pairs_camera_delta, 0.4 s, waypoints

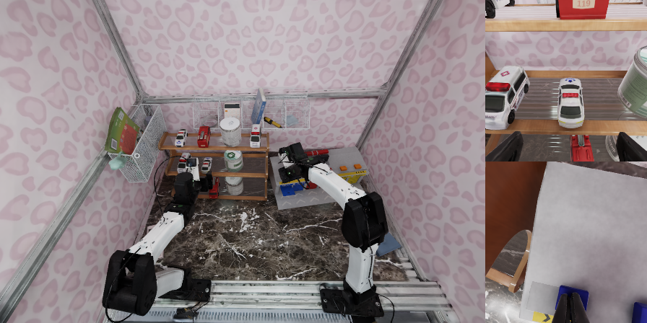R 199 63 940, -14 20 97, 94 -28 19, 0. L -185 49 877, 8 -51 86, 100 1 -8, 81. Camera 898, -5 -67 -74

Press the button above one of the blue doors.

R: position x=+1 y=-23 z=-36 rotation rx=-0.8 ry=+0.3 rz=-0.2 | L: position x=+6 y=-15 z=+40 rotation rx=+1.4 ry=+0.6 rz=+0.1 grip=-12
